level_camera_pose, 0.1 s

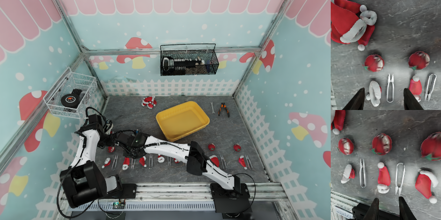R -200 775 298, -35 92 16, 94 35 2, 25. L -334 762 357, -1 98 20, 100 1 1, 50. Camera 884, 0 78 63, 100 0 0
R450694324465592516594535502025 L416690339499598520600501501050

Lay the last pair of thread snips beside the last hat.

R450695324465592516594535502025
